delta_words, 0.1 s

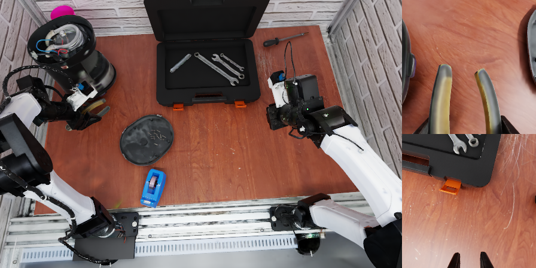R 223 691 336, -18 83 52, 95 0 32, 18. L -369 794 377, 48 80 36, 64 -4 -77, 60. Camera 856, 1 94 35, 100 -1 0

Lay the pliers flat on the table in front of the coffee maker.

R right 0 open 1 L left 11 down 19 away 9 tipaway 2 cw 2 tipright 1 close 41
